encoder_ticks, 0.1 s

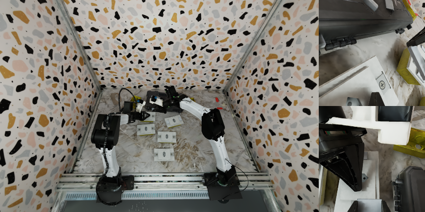R joints 31 134 113 -30 -39 -43, 446 84 117, 9 78 -61, 100 -7 6, 26. L joints -8 114 60 6 48 -6, 428 124 66, 36 -79 -50, -51 -61 61, 0. Camera -114 93 882, 61 -5 -79, -4 -100 3
2398,3578,3335,1703,1606,1564,26,1960,3344,2733,2119,2590,1982,0

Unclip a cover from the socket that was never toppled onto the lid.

2309,3558,3355,1613,1627,1553,20,1965,3339,2759,2074,2607,1999,0
